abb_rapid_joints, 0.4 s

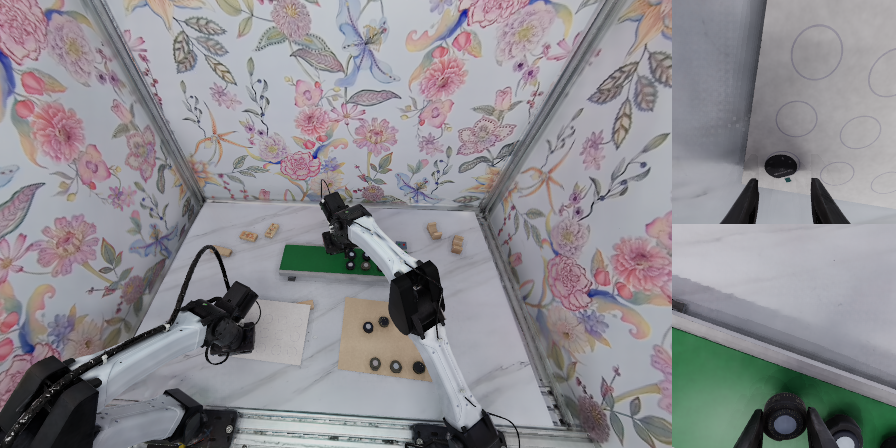R joints 33 145 136 -61 4 13, 486 -3 75, 32 15 -94, 34 -94 -3, 29. L joints -24 74 34 -45 -2 -34, 181 233 31, 10 0 -99, 18 -98 2, 37. Camera -44 -36 809, 65 4 -76, 6 -100 -1
T_ROB_R: MoveAbsJ [32.7,145.4,136.5,-61.1,3.7,13.0], vmax, fine, tool0;
T_ROB_R: g_MoveTo 29.5;
T_ROB_L: MoveAbsJ [-24.1,73.9,34.0,-45.0,-1.9,-33.6], vmax, fine, tool0;
T_ROB_L: g_MoveTo 37.0;

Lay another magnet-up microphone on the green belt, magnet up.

T_ROB_R: MoveAbsJ [33.2,146.7,137.5,-63.6,3.3,12.9], vmax, fine, tool0;
T_ROB_R: g_MoveTo 22.1;
T_ROB_L: MoveAbsJ [-24.2,74.2,34.1,-45.6,-2.8,-33.8], vmax, fine, tool0;
T_ROB_L: g_MoveTo 36.9;
